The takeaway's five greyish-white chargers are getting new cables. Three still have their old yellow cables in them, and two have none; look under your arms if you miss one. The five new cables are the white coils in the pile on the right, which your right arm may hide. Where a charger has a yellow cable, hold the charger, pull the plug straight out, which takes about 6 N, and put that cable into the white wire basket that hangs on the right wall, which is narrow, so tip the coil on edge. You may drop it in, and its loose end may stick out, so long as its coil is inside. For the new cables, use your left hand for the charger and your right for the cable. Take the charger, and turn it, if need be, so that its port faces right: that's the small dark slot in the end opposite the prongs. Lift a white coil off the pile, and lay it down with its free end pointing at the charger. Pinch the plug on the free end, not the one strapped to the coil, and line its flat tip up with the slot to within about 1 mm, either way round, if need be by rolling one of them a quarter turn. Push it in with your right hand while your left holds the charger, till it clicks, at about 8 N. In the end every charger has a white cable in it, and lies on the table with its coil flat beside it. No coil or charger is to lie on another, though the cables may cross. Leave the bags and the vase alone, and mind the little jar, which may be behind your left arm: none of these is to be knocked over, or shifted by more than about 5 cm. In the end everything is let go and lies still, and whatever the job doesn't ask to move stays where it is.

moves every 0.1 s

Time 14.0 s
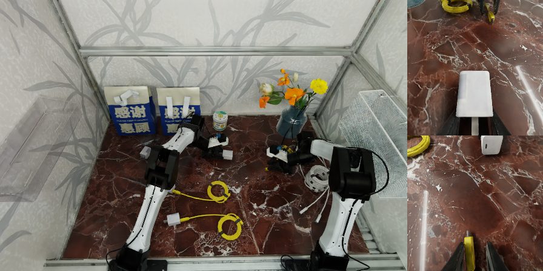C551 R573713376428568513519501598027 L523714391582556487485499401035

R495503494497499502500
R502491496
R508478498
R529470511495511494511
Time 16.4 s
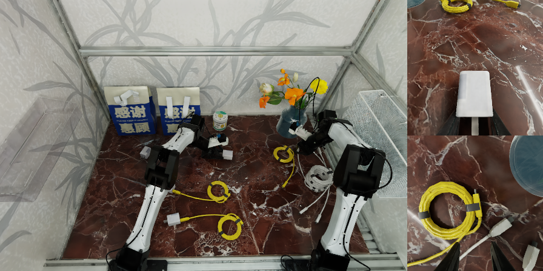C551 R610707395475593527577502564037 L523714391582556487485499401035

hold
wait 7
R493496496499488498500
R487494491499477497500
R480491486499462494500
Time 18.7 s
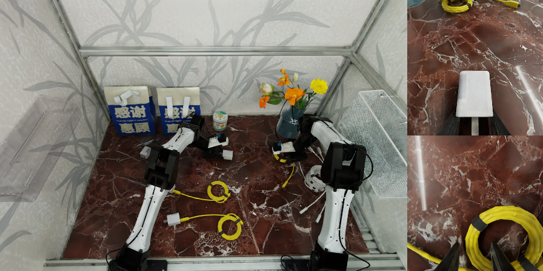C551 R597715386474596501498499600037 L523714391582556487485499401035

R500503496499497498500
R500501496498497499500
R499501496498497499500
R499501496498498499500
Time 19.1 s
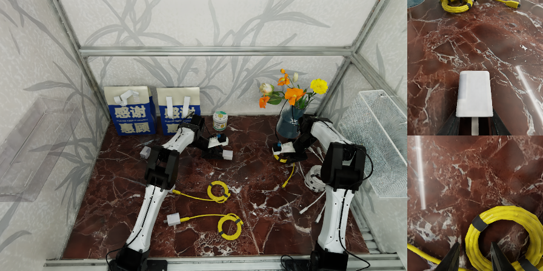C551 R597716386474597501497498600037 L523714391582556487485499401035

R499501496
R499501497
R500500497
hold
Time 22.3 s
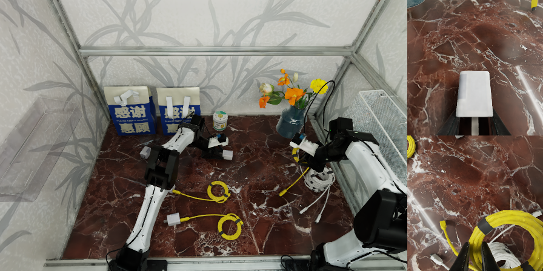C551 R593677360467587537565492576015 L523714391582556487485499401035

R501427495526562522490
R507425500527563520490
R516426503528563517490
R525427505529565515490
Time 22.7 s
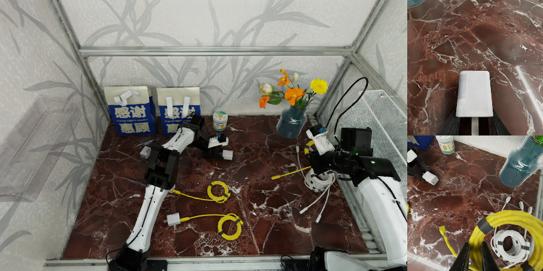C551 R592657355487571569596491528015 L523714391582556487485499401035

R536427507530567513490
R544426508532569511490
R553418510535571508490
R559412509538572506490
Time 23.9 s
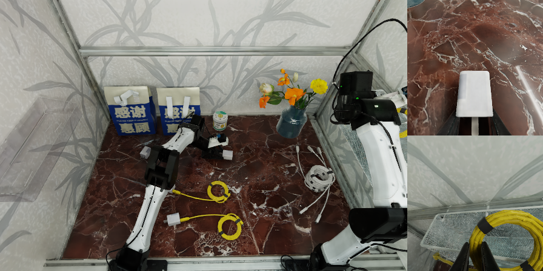C551 R642611361594526521512531406015 L523714391582556487485499401035

R555493486520526494490
R542502491516518496490
R526513495510510498490
R516515497508506499490
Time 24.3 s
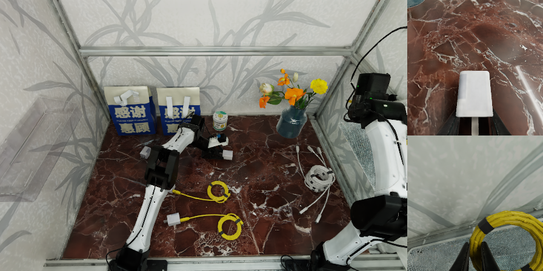C551 R655615358597523505496536407015 L523714391582556487485499401035

R508506498508503499490
R504494496511502498490
R502488495511502498531
R502488494510503498531
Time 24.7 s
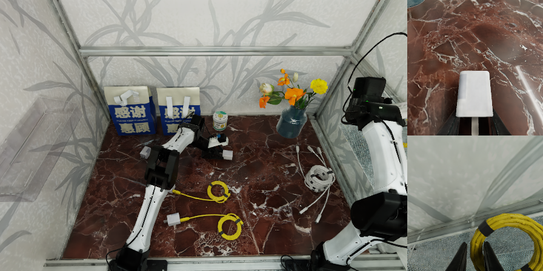C551 R656619359597524505496536407032 L523714391582556487485499401035

R502487493510503498524
R502487493509502498500
R502488493508502498500
R502489494506502498500
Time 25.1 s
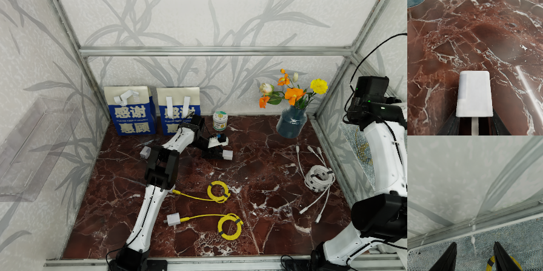C551 R656616359597523506495542409044 L523714391582556487485499401035

R501493496503501498500
hold
hold
R500502499
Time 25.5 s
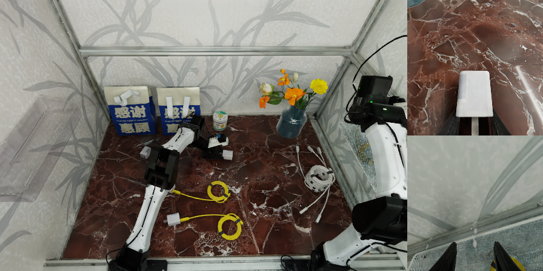C551 R656615358597522506495546411044 L523714391582556487485499401035

R500502499
hold
hold
hold
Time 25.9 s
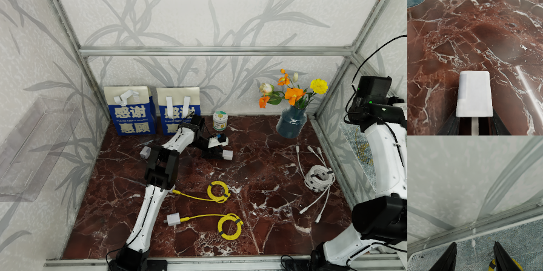C551 R657615358597522505495544410044 L523714391582556487485499401035

hold
R485500502494490498493
R470499505488479496493
R451497509481466494500
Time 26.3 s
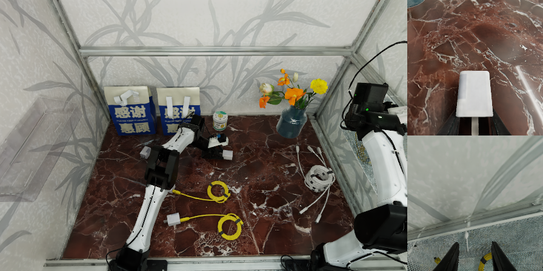C551 R652618356597521512504534406038 L523714391582556487485499401035

R438489517479455493500
R435496522475450493500
R435508525472447493500
R440535525470446495500
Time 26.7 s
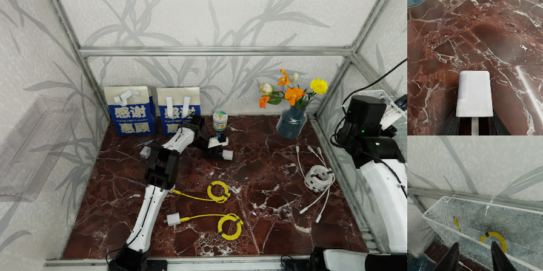C551 R634617357584523549548511413038 L523714391582556487485499401035

R441556524469444498500
R449575520470447503500
R453583518473449507500
R461590514474451509500
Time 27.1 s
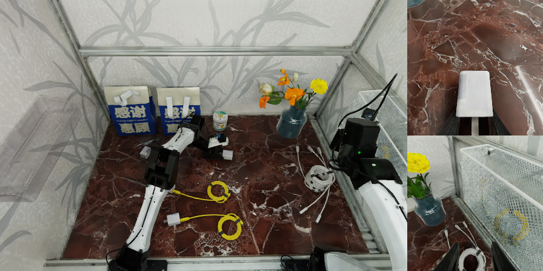C551 R622640359554544571582489444038 L523714391582556487485499401035

R464592512476452511500
R468588511478451512500
R471583511481450514500
R476577512483452513500
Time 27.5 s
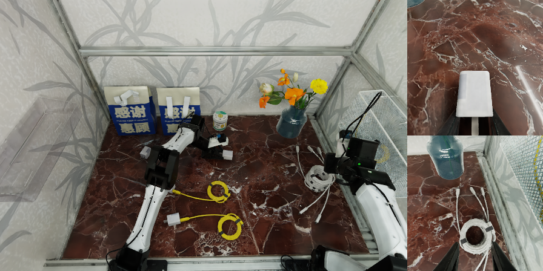C551 R620671358521570568598489481038 L523714391582556487485499401035

R477574511485454513500
R477556510492464510500
R479539509498474508500
R482517508503483506500
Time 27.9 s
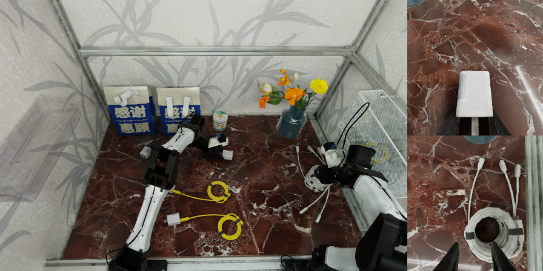C551 R617691358496581559599496511038 L523714391582556487485499401035

R487504509505489505500
R489499509505493505500
R491500507503495505500
R491502505502496506500
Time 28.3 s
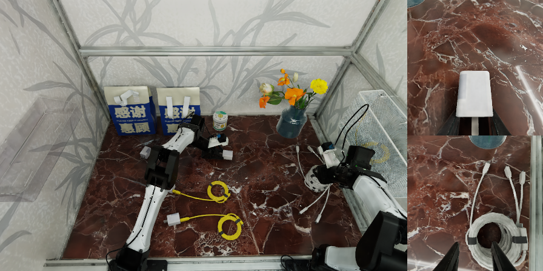C551 R616691359494579561599496516038 L523714391582556487485499401035

R491502504501496506500
R492502503501497505500
R494502502500498504500
R497500501
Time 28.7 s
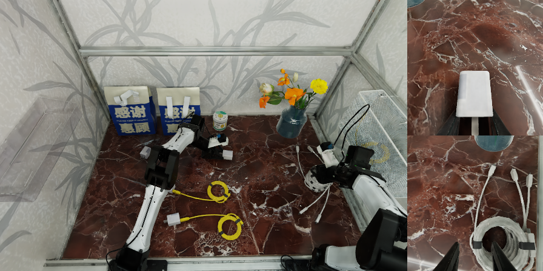C551 R614691360488578562598500519038 L523714391582556487485499401035

hold
hold
hold
hold
R503511500
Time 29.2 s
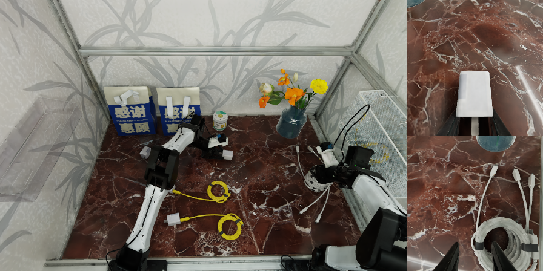C551 R613691360487578562598501519038 L523714391582556487485499401035

R504522500500501500500
R503528499
R501526500
R502515503
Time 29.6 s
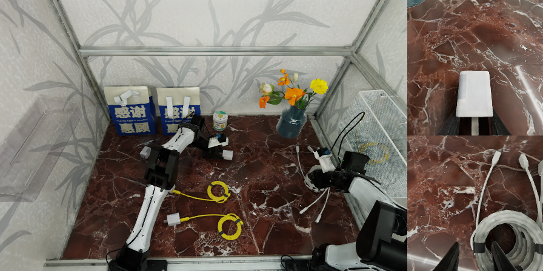C551 R614700359487579560598502518038 L523714391582556487485499401035

R502508505504500498500
R502504504503500498500
R501502502
R501501502
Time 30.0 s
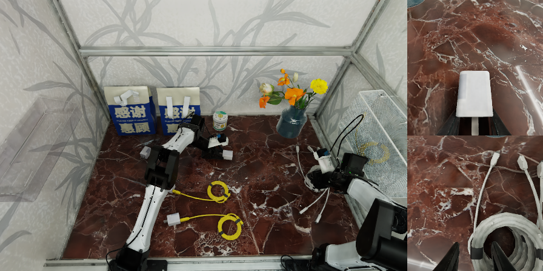C551 R614701360488578562598501518038 L523714391582556487485499401035

hold
hold
R500502499
R499502499
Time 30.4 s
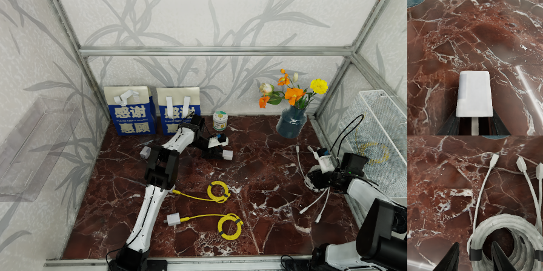C551 R614701360488577562598500518038 L523714391582556487485499401035

R499502499
hold
hold
hold
R501500500500501500461
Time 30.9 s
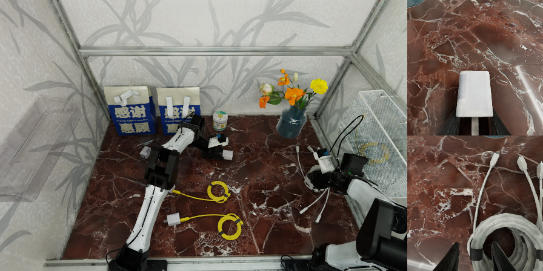C551 R614702360488577562598500518027 L523714391582556487485499401035

R501500499500501500461
R501500500500501500484
R501500500500500500485
R501500499500500500485
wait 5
R499489500 L498493491
R499477500 L495487483500501500490
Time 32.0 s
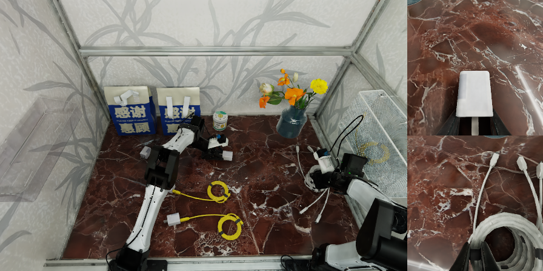C551 R614702360488578562598501518015 L523715389582556486485498401035

R492459498500502500490 L494489477500502500490
R486441498501503499490 L493495478
R469431501503509499490 L496497488504502500490
R452432502501514500490 L498500496504501500490
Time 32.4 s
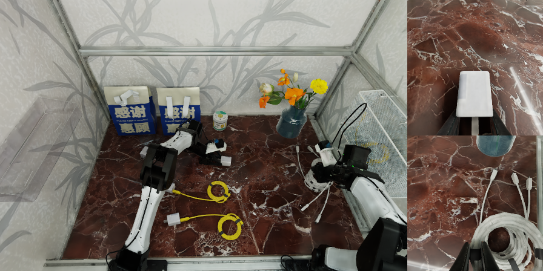C551 R608686360491576564599498517015 L521715383582555484484495401035

R439453512499522502490 L500499501504501501490
R439471523497530502490 L499499500503501501490
R443487534497536502490 L499499500503501501490
R448493543498540501490
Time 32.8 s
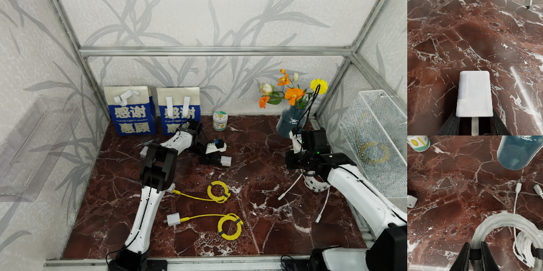C551 R581678367499580560600499503015 L521715383582555484483496402035

R452491548501541500490
R453485551505540500490
R452482552506537499490 L499499500502500501524
R452482550506535499490 L499499500501500502524
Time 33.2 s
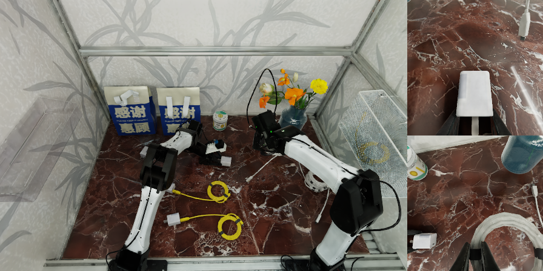C551 R559677386517580558596499474015 L521715383582555484482497402046

R465501542505531498490 L502493500500499498522
R479522532503527497490 L505485501500499494500
R513545512500520495490 L506484501500499491500
R532553503500514496490 L508483501499499490500
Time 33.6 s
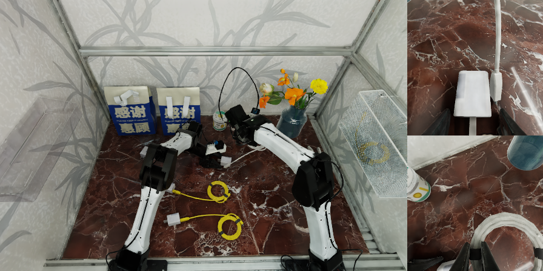C551 R551688396530580553589497455015 L521716382583553484483497402057

R544548498502508497490 L507484502499500491500
R545532505507506500490 L506484502499500492500
R538512514512503503490 L505484502500500494500
R531505518514500504490 L504486502500500495500
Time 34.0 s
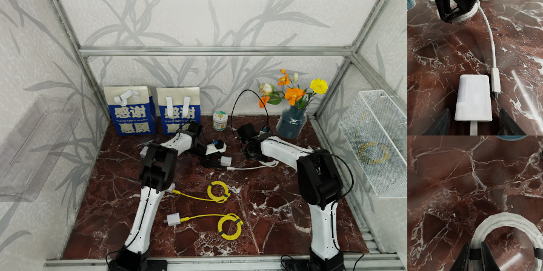C551 R568709391537581545585490449015 L522715382585550484483498401057

R527503517513499503490 L503487501499500495500
R526505515510498502490 L503487501499500495500
R523500514509498502490 L503488501500500496500
R520495514509498502490 L502490501
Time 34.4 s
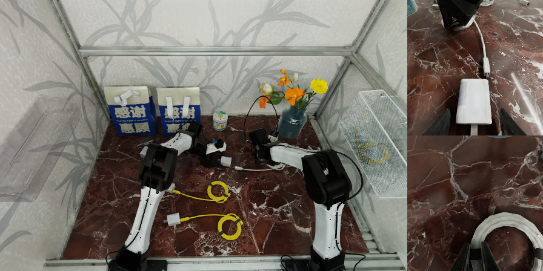C551 R577715393535580549585495448015 L523713382586548484483497401057

R513497511507498501490 L501492501
R507501508505498500490 L500496501
R502501505503498499490
R501501502 L500503500
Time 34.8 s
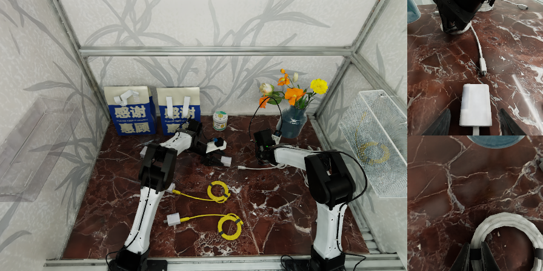C551 R580715395534577554586498449015 L523711382587546484483499401057

R501501501500499499523 L500503499
R501501500500500500523 L500503499
R501501500500500500519 L499503500
L499503500
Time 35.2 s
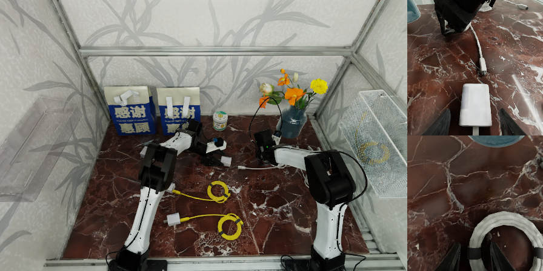C551 R580715395533578554586498449036 L523711382587546484483499401057

R501499502 L499503500
L500502500
L500503500
L500502500
R500487500 L499502500
R500474500 L499502500
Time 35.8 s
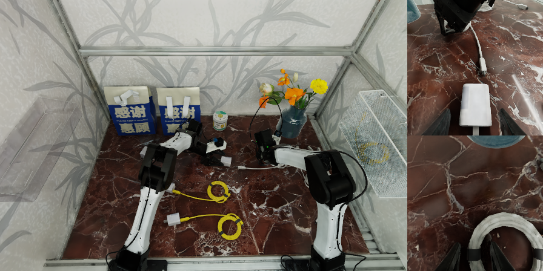C551 R580716395534578553586497449036 L523711382587546484483499401057

R494466498502490499491 L499502500
R488457497505479500491 L500502500
R480460493509464501495 L500502500
R474470490511454501500 L500502500
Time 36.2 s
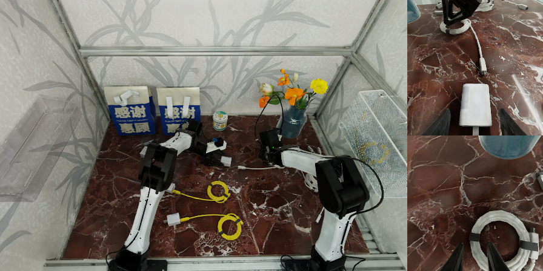C551 R578708391522577560595498468028 L523711382587546484483499401057

R469479491512447501500 L500502500
R463481495514442502500 L499502500
R458478497516440504500 L499502500
R456475496517438505500 L500502500
